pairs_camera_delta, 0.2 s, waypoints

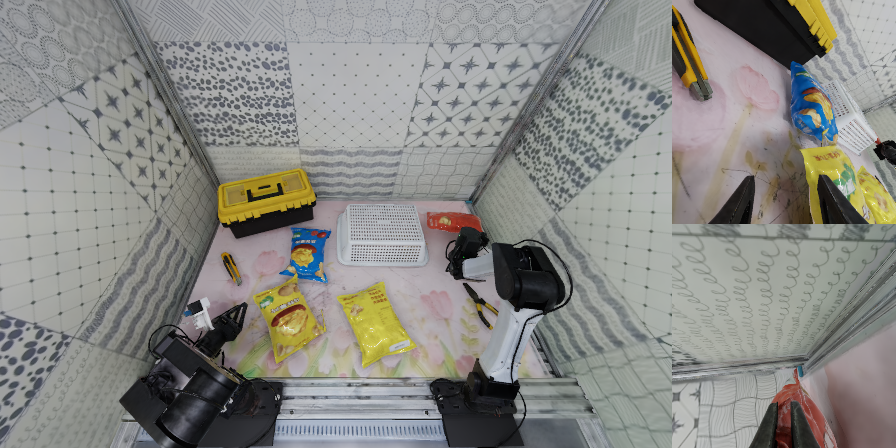R 540 45 880, 77 -35 53, -13 73 67, 9. L -292 257 725, 37 -56 74, 68 -38 -63, 49. Camera 799, 0 -63 -78

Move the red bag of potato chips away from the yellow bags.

R: position x=+1 y=-37 z=-45 rotation rx=+1.9 ry=+1.7 rz=-0.9 grip=-2 | L: position x=+0 y=+0 z=+0 rotation rx=-0.2 ry=+0.1 rz=+0.2 grip=+1
